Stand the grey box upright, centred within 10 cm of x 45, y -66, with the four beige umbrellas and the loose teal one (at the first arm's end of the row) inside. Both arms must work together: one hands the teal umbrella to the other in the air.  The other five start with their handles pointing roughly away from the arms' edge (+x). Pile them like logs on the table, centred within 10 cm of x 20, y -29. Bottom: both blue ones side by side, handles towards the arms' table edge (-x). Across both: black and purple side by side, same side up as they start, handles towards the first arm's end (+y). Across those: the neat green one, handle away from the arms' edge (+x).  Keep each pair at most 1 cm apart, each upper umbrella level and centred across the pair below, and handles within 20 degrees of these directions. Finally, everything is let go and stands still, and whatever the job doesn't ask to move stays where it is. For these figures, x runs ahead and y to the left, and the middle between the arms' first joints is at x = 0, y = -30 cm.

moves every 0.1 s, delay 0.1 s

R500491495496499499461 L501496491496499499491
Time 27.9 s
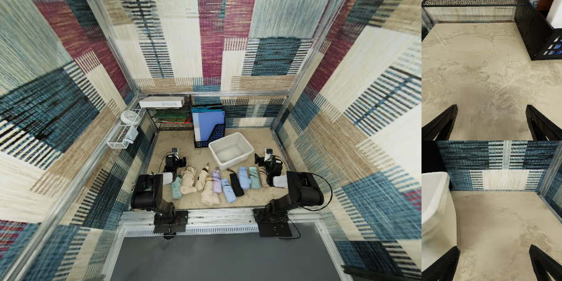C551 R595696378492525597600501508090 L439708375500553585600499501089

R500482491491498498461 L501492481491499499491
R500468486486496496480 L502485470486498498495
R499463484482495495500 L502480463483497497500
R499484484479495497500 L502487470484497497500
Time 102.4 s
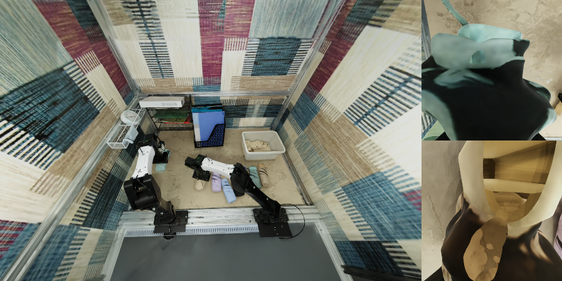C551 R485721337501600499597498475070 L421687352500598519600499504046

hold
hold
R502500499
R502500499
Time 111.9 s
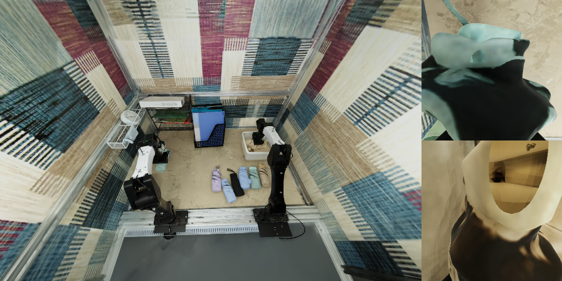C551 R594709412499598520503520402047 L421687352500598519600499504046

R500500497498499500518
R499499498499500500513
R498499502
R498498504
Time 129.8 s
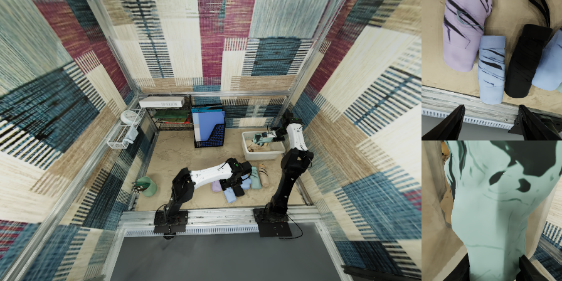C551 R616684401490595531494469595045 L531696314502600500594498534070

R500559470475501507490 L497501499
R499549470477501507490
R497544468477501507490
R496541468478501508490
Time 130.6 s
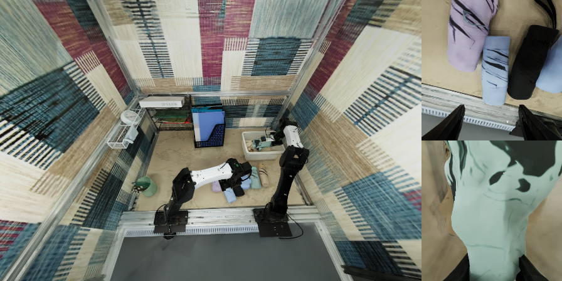C551 R619698400489598519494481598045 L530696314500600500594500535070

R494535469479502507490
R494537469478502507490
R494538468478502507490
R494537468478502507490
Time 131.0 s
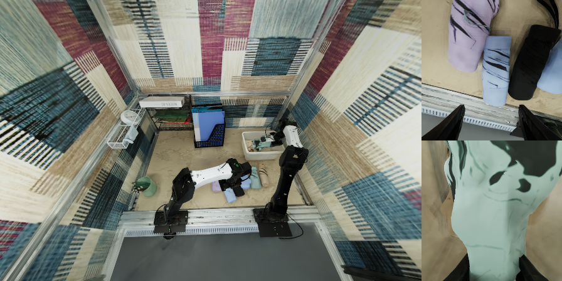C551 R619699399488598516494483598045 L529697313500600500594500535070

R494536468479502507490
R494535469479502506490
R494534470480502506490
R494534470480502506490
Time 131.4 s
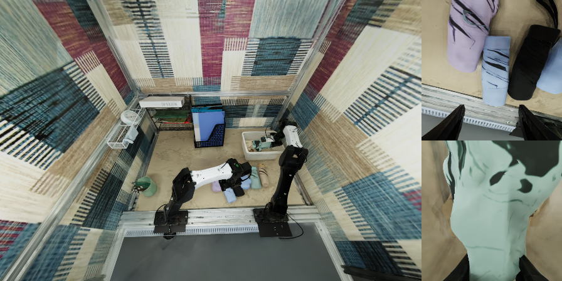C551 R619700399487598514494485599045 L530697313500600500594500535070

R494533471481502506490
R494530473482502505490
R493523476485502504490
R495514483490502503490
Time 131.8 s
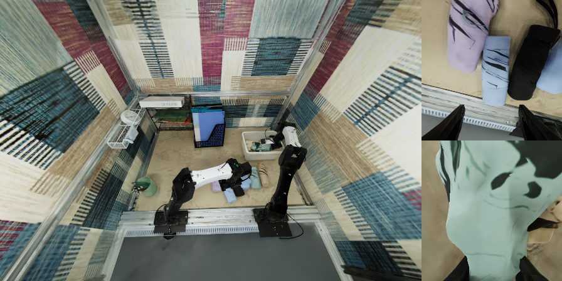C551 R618707394484599503495496600045 L530697313500600500594500535070

R497500492497502501490
R497497492
R497496493
R497496493
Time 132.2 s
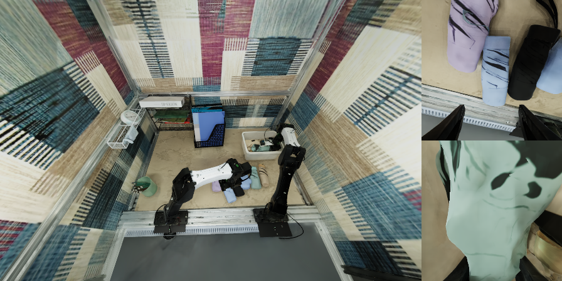C551 R618709393484599500497499600045 L530697313500600500594500535070

R497496493
R498496493
R498496494
R498496494
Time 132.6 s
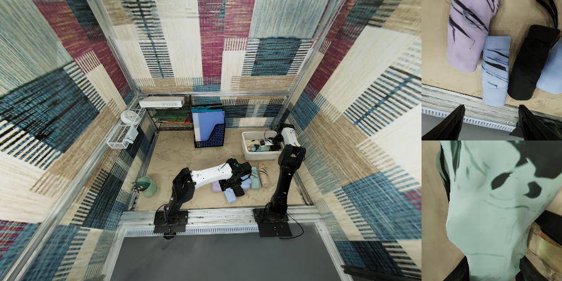C551 R618709393484599500497500600045 L530697313500600500594500535070

R498497495
R499497497
R499498499
R500498501
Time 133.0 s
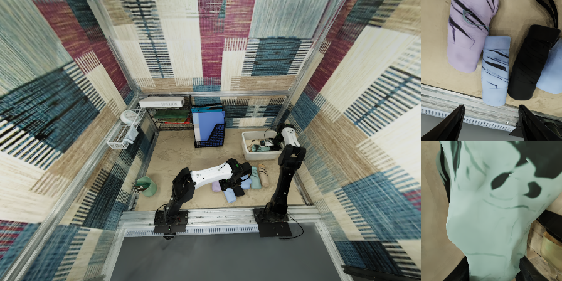C551 R618709391483599498497502600045 L530697313500600500594500535070

R500498501
R500498502
R500498502
R500498502
R501498502
R501499502
R500499502
R500499502
R500499502501499500519 L500499500500500500493
R501499502501499500519 L500499500500500500493
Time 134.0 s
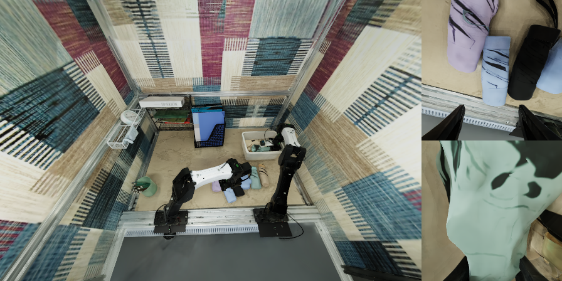C551 R617709391483598497497502600048 L530697313500600500594500535068

R501499502501500500513
R501499506
R501499507503500499500
R501499507503500499500
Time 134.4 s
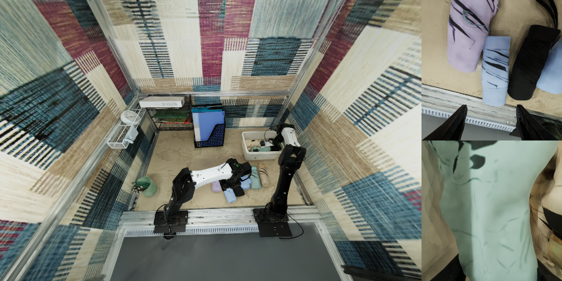C551 R617709389482598495496504600063 L530697313500600500594500535063

R504488508507500498500 L502508498
R506476508511500498500 L503518497
R506462509515500497500 L504528496
R504451509517500496500 L505533498
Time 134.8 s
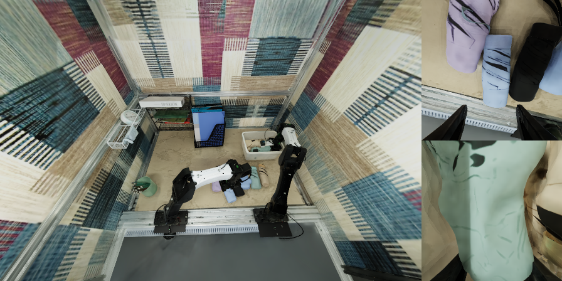C551 R617706391483599500496500600063 L529699313499600500594501534063

R504452508517500496500 L507531500
R502455508515501497500 L508531502
R500459507514502498500 L508533502
R499461508513502498500 L507534502
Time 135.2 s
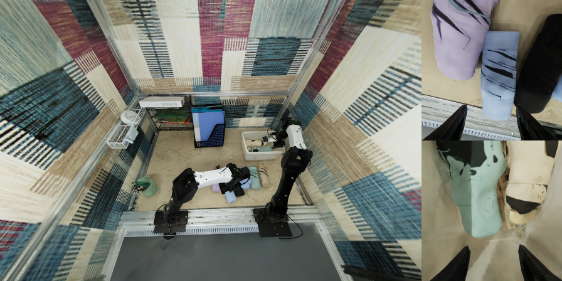C551 R618691393487598516495483598063 L529707312500600500594500534063

R497457504513507499500 L506536501
R494452499512511499500 L505538501
R495462498509510500500 L504532501
R493470489505515502500 L503527501
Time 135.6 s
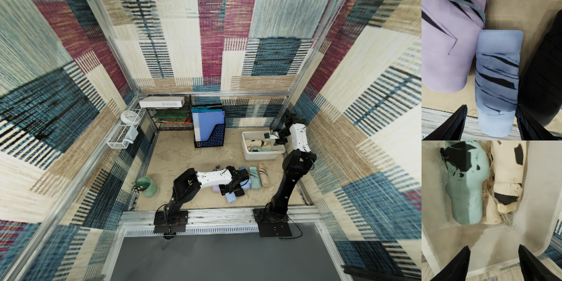C551 R617679393489596527500473596063 L530714312502600501594498534063

R490479481501520504500 L503522501
R488485473498525505500 L501520500
R488486470497527505500 L500519500
R490493470495529505500 L499517499498499503500
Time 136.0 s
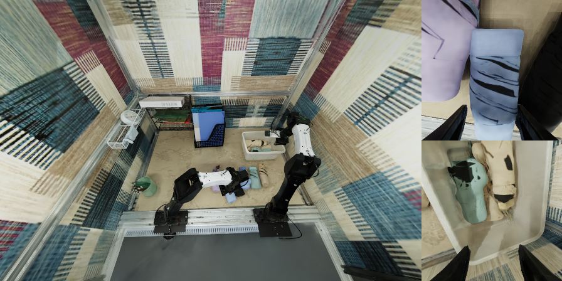C551 R614672387491595530517472594063 L531716312503600501594497534063

R491501470494529505500 L499517499498499503500
R491508470492530505500 L499516499498499503500
R491510471492530505500 L499516499498499503500
R492509472493530504500 L498514499
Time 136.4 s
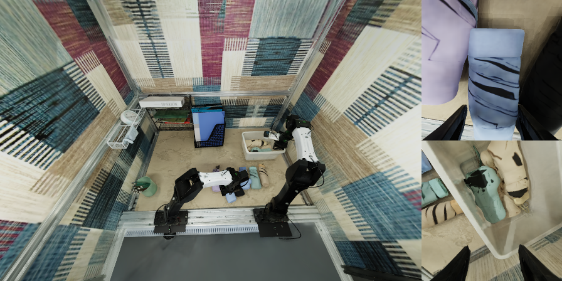C551 R609671376492597525542481589063 L531717312502600501594498534063

R492508471493530503500 L499508499
R493509471493530502500
R492510472493530502500
R493515471493531501500
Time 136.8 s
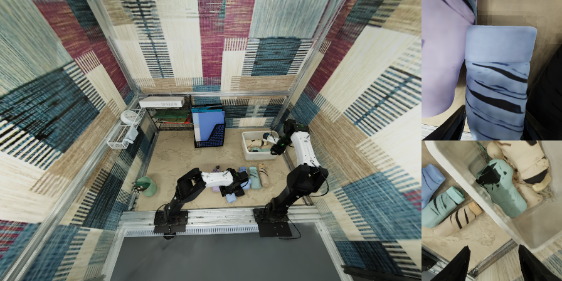C551 R606674366493598518565490576063 L531720312500600500594500534063

R492518471493531501500
R493522471494531500500
R493523474495531500500
R493524475495531499500
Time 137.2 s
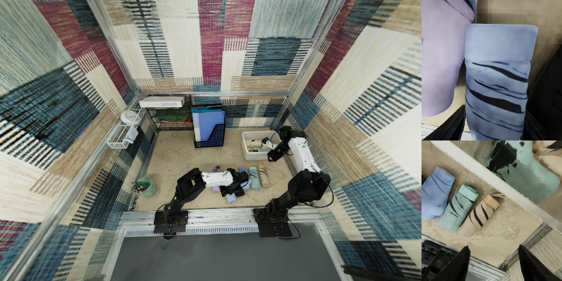C551 R602680355495599509583499556063 L531720312501600500594500535063

R493524477496531498500
R494523478496529497500
R496520481497527497500
R498517486498523497500
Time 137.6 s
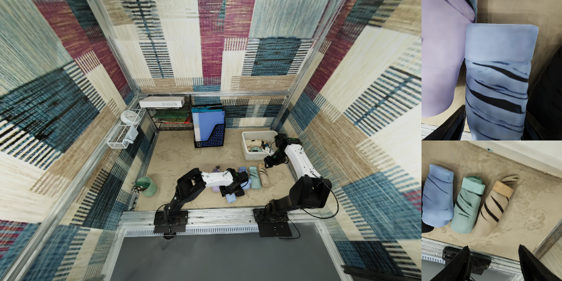C551 R598687345496600503595503532063 L531720312501600499594500535063

R499514490499520497500
R499512492500516496500
R500511494500514496500
R501509495501511496500
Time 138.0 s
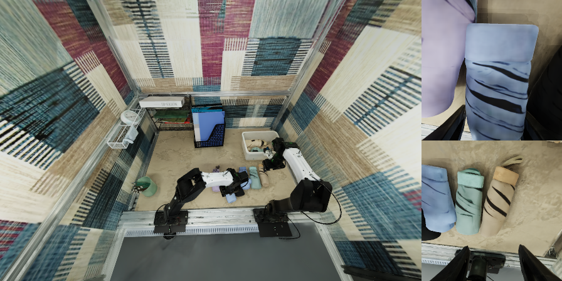C551 R596691340497600499599503515063 L531720312501600499594500535063

R501508496501510497500
R502507498501508497500
R501507498501507497500
R501508497500507497500
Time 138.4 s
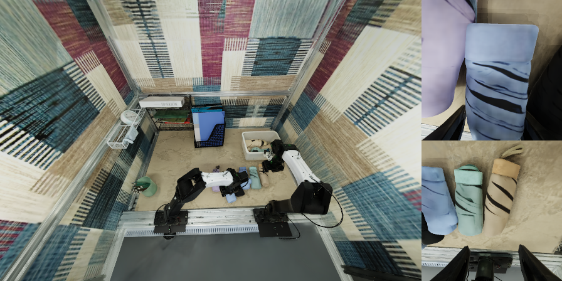C551 R596693338497600499600503507063 L531720312501600499594500535063

R501508497500506497500
R502505499501505497500
R503504501501504497500
R504503501502502497500
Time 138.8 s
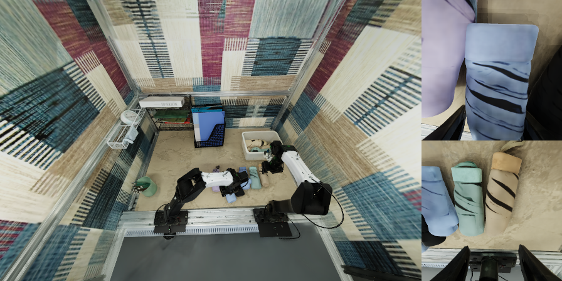C551 R595694337497600498600503502063 L531720312501600499594500535063

R504503501501502497500
R503503501501501497500
R503503502501501497500
R502502501
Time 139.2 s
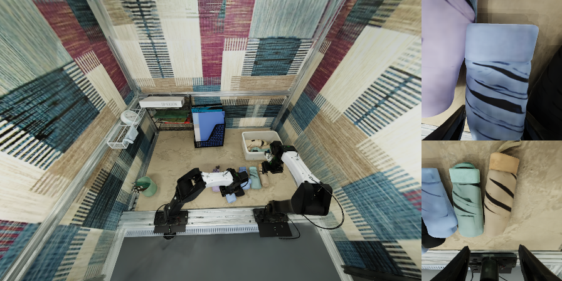C551 R595694337499600498600501501063 L531720312501600499594500535063

R502501501
hold
hold
hold
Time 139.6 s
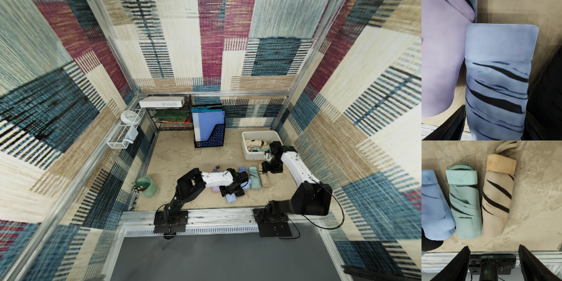C551 R596695337500600499600500501063 L531720312501600499594500535063

hold
L500499500500500500470
L500499501500500500470
L499499500500500500482
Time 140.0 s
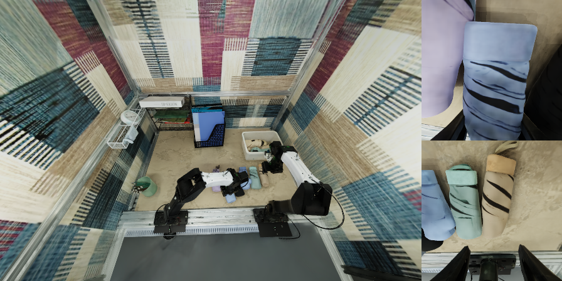C551 R596695337500600499600500501063 L531720312501600499594499535050

L499499500500501500487
L499499500500501500487
L500499500500500500487
R502507498500502501500 L500491500
R504514496500505501500 L500483500
R505522497500506500500 L500468500
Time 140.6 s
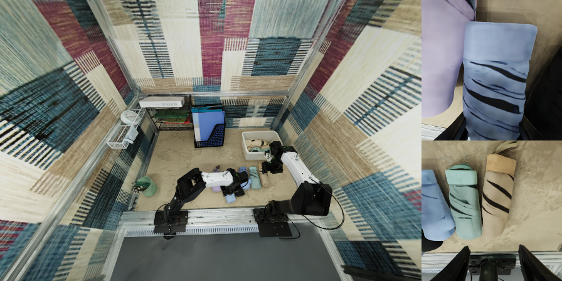C551 R596696337500600499600500500063 L531720312500600499594500534048

R506526502501507500500 L500454501
R505518506502505500500 L503456502
R504520511502504500500 L500450502502500497490
R503522514 L496448502502500496490
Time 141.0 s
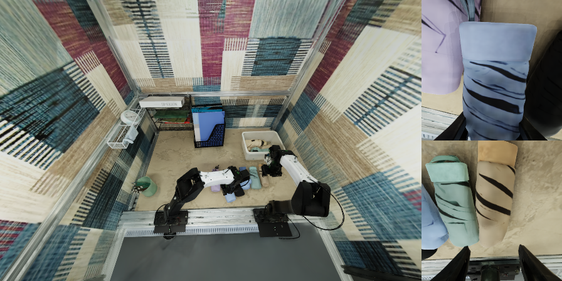C551 R597702335500600498600500496063 L530714311497600498594504534048

R503522511 L497451502502500496490
R502525511 L497456503503500495490
R503524512 L497463502502501495490
R502525511 L497470503502500496490
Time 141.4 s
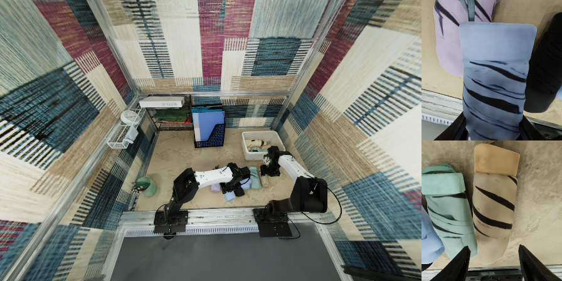C551 R597708338500600499600500495063 L528705311496600498594504534048

R502523510 L500474504502500495490
R502519509 L504477505503500494490
R502516508 L506478506503500493490
R502514507 L506479506503500493490
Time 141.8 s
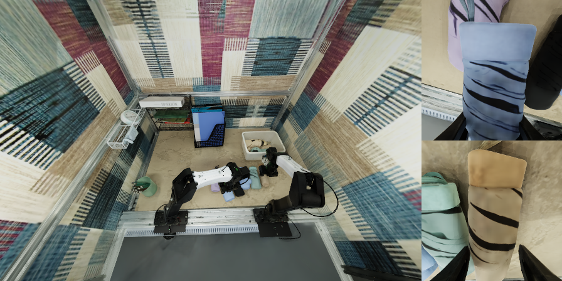C551 R597714340500600499600500495063 L526703310495600497594506534048

R502514506 L507479506503500493490
R502512503 L507479506503500493490
R501512502 L506481505503500494490
R501512502 L504488504502501496490
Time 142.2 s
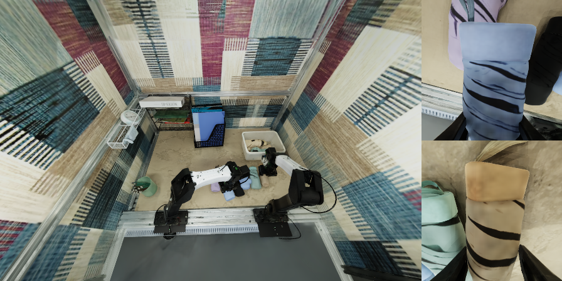C551 R598716342501600500600499495063 L527700311498600498594502535048

R501512502 L501496502
R501510501 L500502501
R501507500 L500503500
R501506499 L501504500
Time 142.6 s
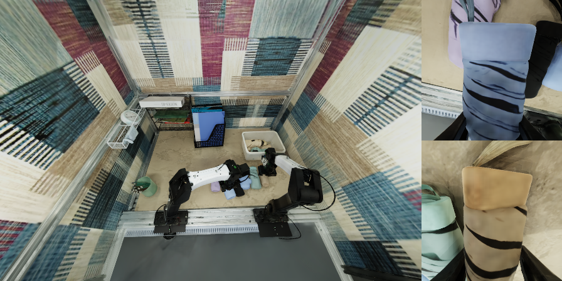C551 R598718343501600500600499495063 L527697311501600500594499534048

R501506499 L501503500
R501506499 L501503500
R501505498 L501503500
R501503499 L501503500
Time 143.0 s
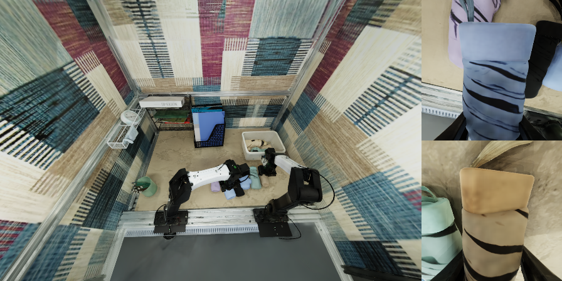C551 R598719343500600499600499495063 L527697311501600500594499534048

L501503500
L501503500
L501503500
L501503500
L501503500
hold
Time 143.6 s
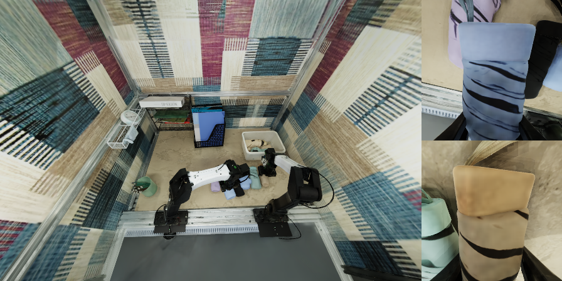C551 R598719342500600499600499494063 L527697311501600499594500534048

hold
hold
hold
R500500500500500500471
R500500500500500500471
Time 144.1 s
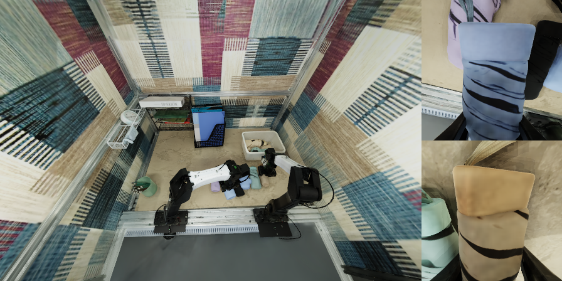C551 R598719342501600499600499494057 L527698312500600499594500534048

R500500500500500500484
R500500500500500500489
R500500500500499500489
R500500500500499500489
L491500503500504500490
L483500506500509500490
